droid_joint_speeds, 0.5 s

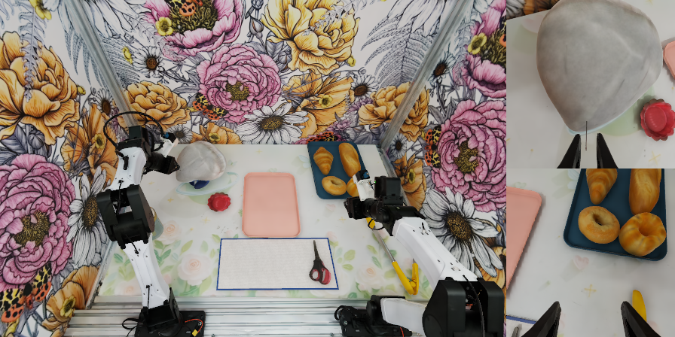R joints -2 72 47 -25 -8 -9, 339 -295 139, 66 11 -75, 17 -99 0, 59. L joints 15 125 113 -55 27 32, 508 360 141, 45 -36 -82, -43 -89 16, 16. Camera -131 53 886, 65 0 -76, 0 -100 -1

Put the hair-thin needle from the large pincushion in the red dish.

[0.00, 0.00, 0.00, 0.00, 0.00, 0.00, 0.36, 0.00, 0.00, 0.00, 0.01, 0.00, 0.00, 0.83]
